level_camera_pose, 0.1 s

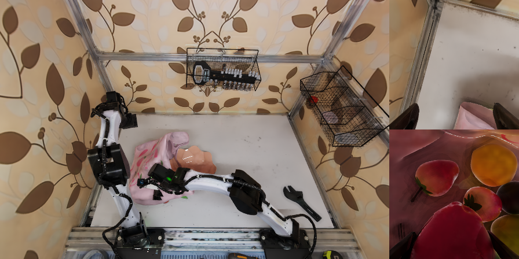R -173 862 351, -52 82 22, 1 -25 97, 83. L -345 729 618, -11 89 44, 97 0 25, 86. Camera 917, 1 77 63, 100 -1 0
R457716338448582522501475597083 L414682405489589544597500525086

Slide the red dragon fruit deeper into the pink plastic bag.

R457717338449583522502476597075
